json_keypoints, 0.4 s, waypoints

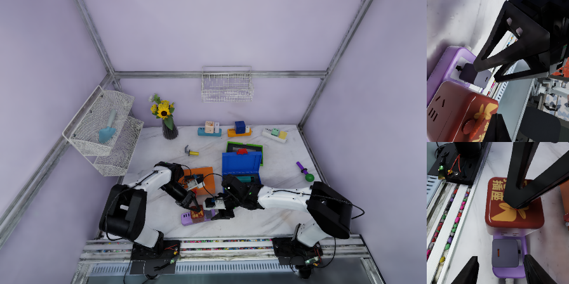R 129 61 75, -16 73 -66, 98 21 0, 50. L 133 124 114, -43 -71 -56, -37 -43 82, 0. Camera -128 63 874, 64 -1 -77, -2 -100 0
{"right": {"points": [147.4, -26.4, 154.9, 94.2, 54.1, 75.3, 163.0, 68.6, 75.1]}, "left": {"points": [184.0, 208.8, 181.1, 128.8, 119.7, 121.8, 136.3, 128.3, 105.4]}}

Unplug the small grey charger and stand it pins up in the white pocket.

{"right": {"points": [146.7, -13.0, 144.5, 96.4, 68.4, 64.0, 165.4, 81.3, 64.5]}, "left": {"points": [181.5, 205.0, 172.6, 126.9, 115.6, 113.3, 134.3, 124.2, 96.9]}}
